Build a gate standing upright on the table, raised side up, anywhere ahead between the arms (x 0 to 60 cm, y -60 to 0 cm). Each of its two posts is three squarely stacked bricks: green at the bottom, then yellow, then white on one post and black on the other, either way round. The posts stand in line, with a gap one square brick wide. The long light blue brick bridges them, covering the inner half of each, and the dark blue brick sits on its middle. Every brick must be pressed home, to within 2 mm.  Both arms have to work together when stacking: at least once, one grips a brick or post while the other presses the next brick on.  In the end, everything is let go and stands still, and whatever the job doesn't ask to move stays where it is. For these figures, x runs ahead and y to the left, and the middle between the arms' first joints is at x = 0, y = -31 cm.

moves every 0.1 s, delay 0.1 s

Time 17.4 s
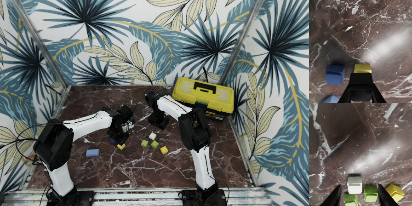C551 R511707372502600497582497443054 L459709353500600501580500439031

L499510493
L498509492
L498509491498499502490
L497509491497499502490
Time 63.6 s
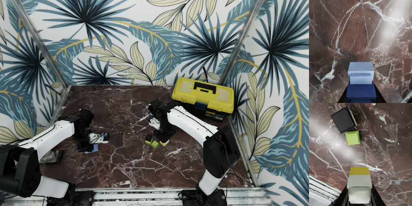C551 R523689345501600500577499564030 L424701343500600501527501404031

R536501489500516500490 L535473497498481500490
R535505490500516500490 L537482499498480500490
R533509490500516500490 L538490502498478500490
R533512491499516500490 L541495503498478500490
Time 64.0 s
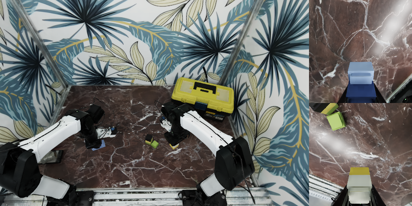C551 R535691340501600499586499551030 L437696342500600499541500409031

R524521495500515500490 L543495505499478500490
R516530499501515500490 L544494507500477499490
R510536501501514501490 L544494508501478499490
R505524506502511501490 L544494507501478499490
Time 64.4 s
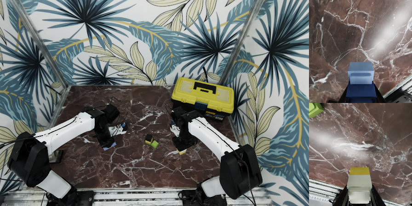C551 R541699336502600497591499541030 L449697344499600499555499417031

R501511510503507502490 L545495507501478499490
R499502511503504502490 L544495507501478500490
R500502508502503501490 L545495507500478500490
R501502505501503500490 L544495506500478500490
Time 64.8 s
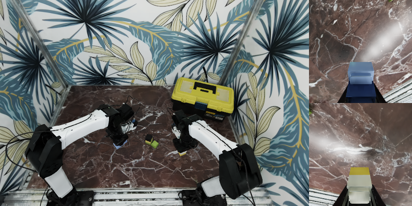C551 R541701337501600499593499537030 L463697346499600499569500428031

R501502504 L543495505500479500490
R501502503 L542495504500479500490
R501502502 L542495504500480500490
L538496504500481500490
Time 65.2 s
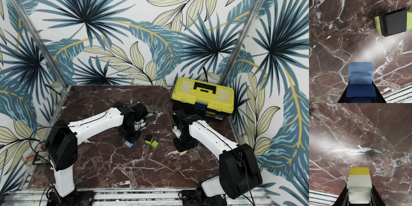C551 R541701338501600500594499535030 L480696349500600500583500444031

L527496502500485501490
L521499501499487501490
L517501500499489501490
L517502501500490501490
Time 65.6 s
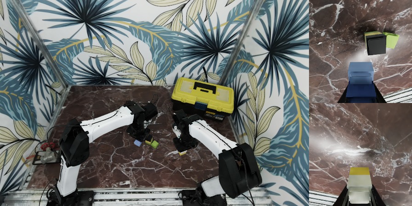C551 R541701338501600499594499535030 L486697350500600500588500453031

L515502500500492501490
L514501500500494501490
L512500500500495500490
L511500500500495500490
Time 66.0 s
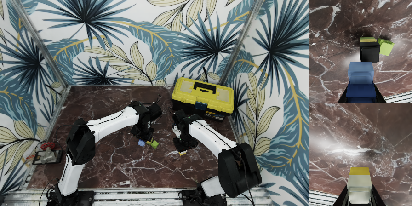C551 R541701338501600499594499535030 L491699350500600499592500460031

L511500500500496501490
L512500500500496501490
L510500500500497501490
L505499499
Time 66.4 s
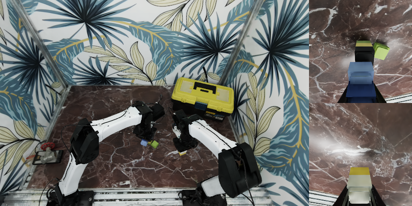C551 R541701338501600499594499535030 L493699350500600499593500463031

L502498499
L502497499
L502497499
L503497499
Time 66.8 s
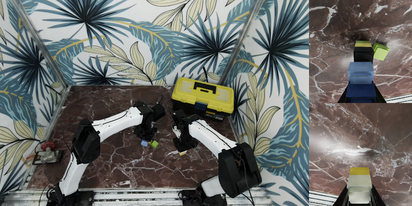C551 R541701338501600499594499535030 L493699350500600499593500464031

L503498500
L501500499
L499501500
hold
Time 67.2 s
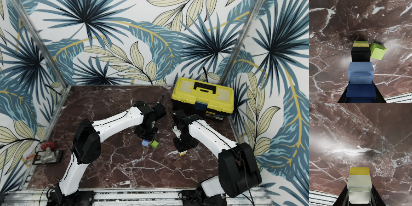C551 R541701338501600499594499535030 L494698350500600499593500464031

hold
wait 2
L499502498501501500490
L499504495501503500490
L499506495
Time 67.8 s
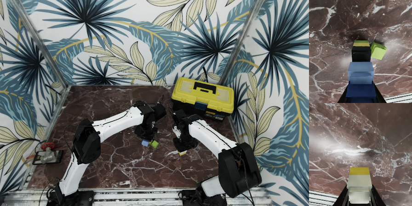C551 R541701338501600499594499535030 L494699350499600498593501464031

L500504497
L502501500502501498490
L501502501
L500504500
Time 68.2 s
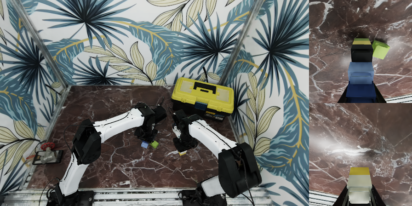C551 R541701338501600499594499535030 L494701349498600498593501463031

L500505500501501499490
L499507499500501500490
L499508499
L499508499
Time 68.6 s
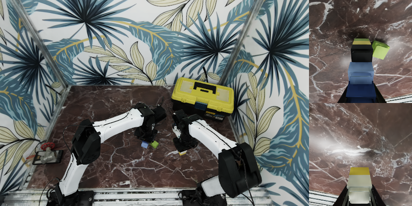C551 R541701338501600499594499535030 L494701349499600499593501463031

L499508499
L499508499
L499508499
L499508499
L499508499
L499508499
L499508499
L504508502500501499490
L508509504501500497490
L509509505501500497490
L510508506501500496490
L510508506501501496490
L509507505501501497490
L508507505501501497490
L507505504501500497490
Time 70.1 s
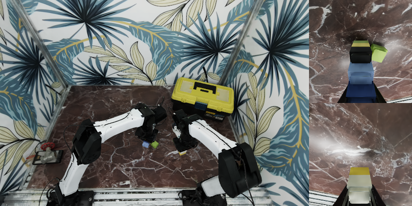C551 R541701338501600499594499535030 L495702350500600500593500463031

L497509495497500502490
L487515487493500507490
L485515486492500508490
L484520485491500509490
L482525483489500510490
L480529481488500512490
L478534479487500513490
L478533479487500513490
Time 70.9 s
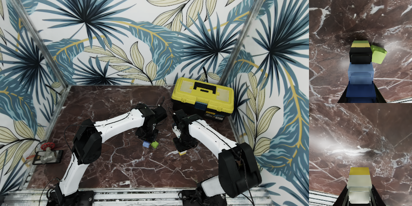C551 R541701338501600499594499535030 L495702350500600500593500463031

L478533479487500513490
L482522484491500510490
L487511488494500507490
L487512488494500507490
L487512488493500507490
L487512488493500507490
L487512487493500507490
L487512488493500506490
L487512488493500507490
L487512488494500506490
L487512488494500506490
L493505494497500503490
L500497500500500500490
L500483500
L499468500
L501468501
L498463502501494498490
